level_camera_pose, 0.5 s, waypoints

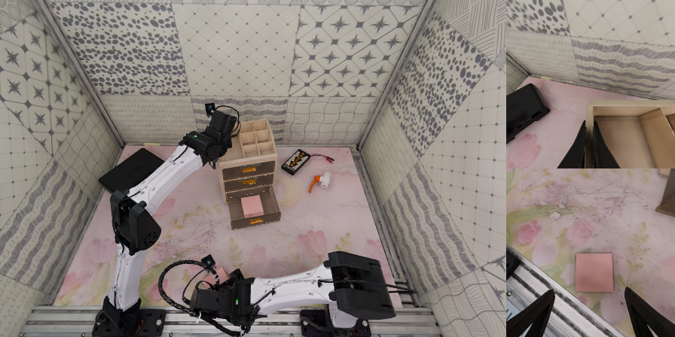R -99 800 196, -34 82 47, 83 3 55, 93. L -132 600 645, -19 52 83, 98 1 22, 9. Camera 872, 1 77 64, 100 -1 0
R475700299466582547583503555093 L467650411481552583598501522009

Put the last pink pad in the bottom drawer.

R476702299469582548584500555093 L467650411481552584598501522003
